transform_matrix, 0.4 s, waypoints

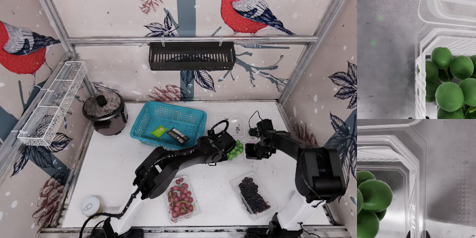R 344 -280 31, 20 16 -97, 0 -99 -17, 4. L 344 -120 41, 43 -24 -87, 1 -96 27, 5. Camera -118 61 885, 64 0 -77, -1 -100 -1
right matrix: 0.979 -0.003 0.204 0.344 -0.037 -0.986 0.164 -0.280 0.200 -0.168 -0.965 0.031; gripper: 0.004
left matrix: 0.902 0.007 0.431 0.344 0.124 -0.962 -0.244 -0.120 0.413 0.274 -0.869 0.041; gripper: 0.005

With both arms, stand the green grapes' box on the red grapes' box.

right matrix: 0.988 -0.042 0.147 0.328 -0.066 -0.985 0.162 -0.278 0.138 -0.170 -0.976 0.134; gripper: 0.001
left matrix: 0.920 0.012 0.391 0.332 0.105 -0.970 -0.218 -0.110 0.376 0.242 -0.894 0.140; gripper: 0.000
